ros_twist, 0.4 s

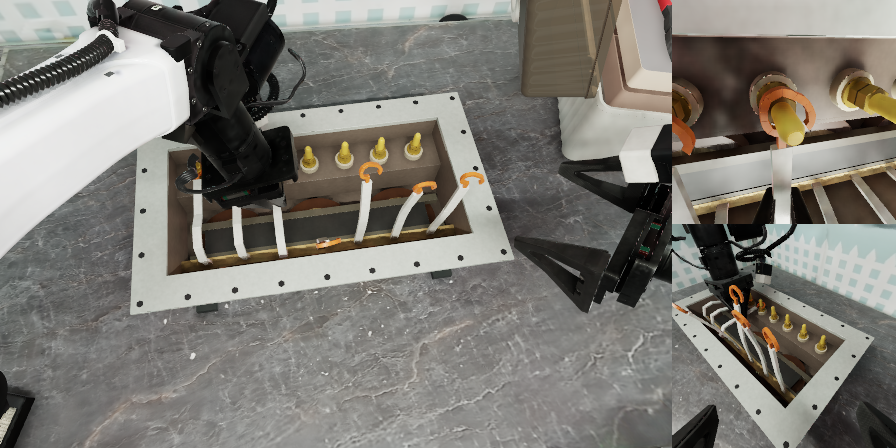R 268 -196 208, 62 70 -35, 74 -67 -1, 93. L 362 72 90, -2 -22 -98, 6 -97 22, 10. Camera 102 23 565, 42 -5 -91, -9 -100 1

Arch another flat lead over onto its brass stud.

right_twist: {linear: {x: 0.000, y: 0.000, z: 0.000}, angular: {x: 0.00, y: 0.00, z: 0.00}}
right_gripper: {position: 0.093}
left_twist: {linear: {x: 0.012, y: -0.007, z: 0.002}, angular: {x: 0.00, y: -0.02, z: 0.00}}
left_gripper: {position: 0.028}
